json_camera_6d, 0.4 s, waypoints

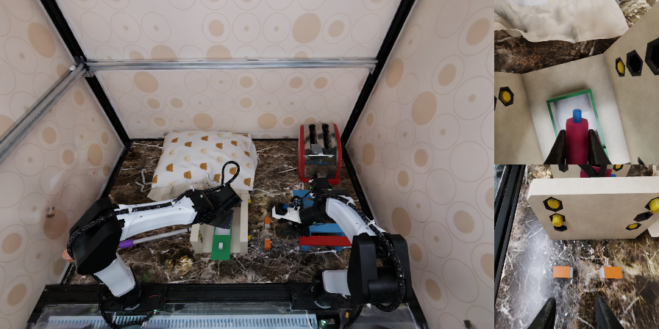R 120 218 802, -71 44 54, 2 -76 65, 40. L -91 198 850, 11 30 95, 96 21 -17, 19. Camera 866, 0 -64 -76
{"right": {"position": [0.120, 0.218, 0.802], "rotation": [-0.701, -0.477, -0.531, 0.023, -0.758, 0.651], "gripper": 0.040}, "left": {"position": [-0.091, 0.198, 0.850], "rotation": [0.246, -0.933, 0.263, 0.963, 0.205, -0.172], "gripper": 0.019}}

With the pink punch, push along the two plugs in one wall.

{"right": {"position": [0.120, 0.218, 0.801], "rotation": [-0.700, -0.476, -0.532, 0.023, -0.760, 0.650], "gripper": 0.040}, "left": {"position": [-0.094, 0.216, 0.869], "rotation": [0.021, -0.960, 0.278, 1.000, 0.021, -0.003], "gripper": 0.006}}
